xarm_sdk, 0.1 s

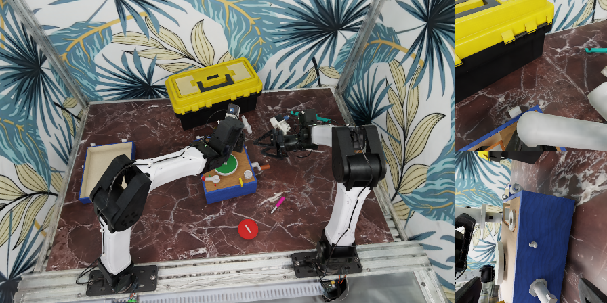R 385 -156 93, 14 93 -33, 15 -35 -92, 94. L 420 -60 154, 81 -29 -51, -34 -94 0, 19. Camera -139 -7 882, 55 -3 -84, -8 -100 -1
right.set_servo_cartesian([384.8, -155.5, 93.0, -109.8, -11.0, -4.6])
right.set_gripper_position(849)
left.set_servo_cartesian([419.8, -60.2, 154.0, -179.6, -59.0, -20.0])
left.set_gripper_position(169)

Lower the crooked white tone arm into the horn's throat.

right.set_gripper_position(850)
left.set_servo_cartesian([418.2, -59.6, 152.2, -180.0, -58.9, -19.7])
left.set_gripper_position(0)
